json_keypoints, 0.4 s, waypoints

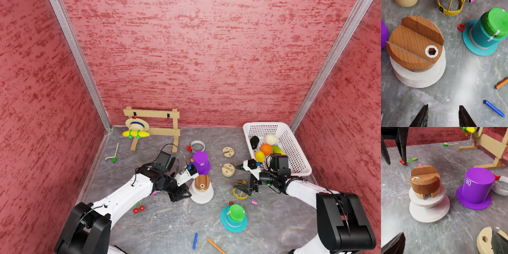R 332 -142 134, 25 91 -33, 97 -25 2, 87. L 260 77 128, 10 -64 -77, -90 -39 21, 29. Camera -97 72 888, 69 0 -72, 1 -100 2
{"right": {"points": [302.2, -251.7, 173.1, 280.0, -128.7, 132.5, 383.7, -155.9, 135.0]}, "left": {"points": [248.0, 153.6, 219.8, 238.2, 67.7, 133.0, 282.3, 87.0, 122.9]}}

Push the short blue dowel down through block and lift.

{"right": {"points": [301.2, -254.4, 170.0, 269.7, -132.3, 132.1, 376.1, -153.5, 130.6]}, "left": {"points": [215.4, 128.9, 249.1, 208.9, 66.9, 143.8, 242.2, 100.0, 133.2]}}
